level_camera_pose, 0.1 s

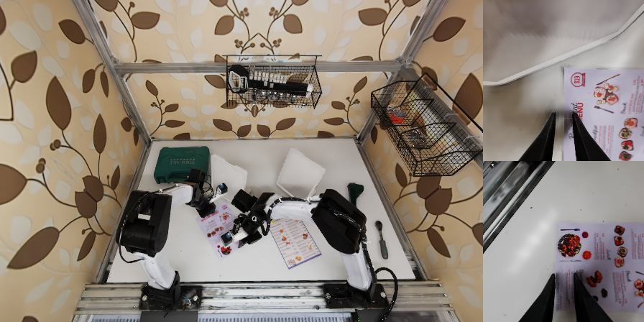R -23 862 306, -43 86 -26, -56 -3 83, 26. L -141 871 451, 27 94 19, 56 1 -83, 25. Camera 885, -1 77 63, 100 1 0
R494715327457586474444497583026 L465718363527594519556501417025

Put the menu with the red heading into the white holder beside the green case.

R496721325460587472444501583000 L465721361528595517556499417000
